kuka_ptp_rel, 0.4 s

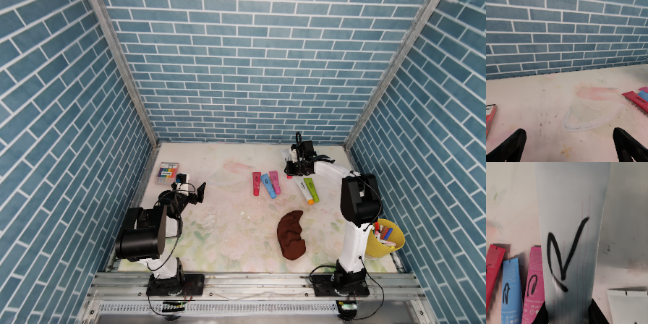R joints 12 118 86 -27 -8 9, 492 -172 75, 47 25 -84, 15 -97 -21, 30. L joints 7 92 16 67 26 0, 374 272 134, 93 -33 -13, -33 -94 7, 85. Camera -143 85 893, 64 -2 -77, 0 -100 3

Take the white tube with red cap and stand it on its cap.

R: PTP_REL {A1 -1.57, A2 -4.53, A3 -9.11, A4 9.37, A5 -8.39, A6 -5.68}
R: GRIP(23.5)
L: PTP_REL {A1 -3.51, A2 4.84, A3 5.57, A4 0.92, A5 6.67, A6 -0.75}
L: GRIP(82.1)
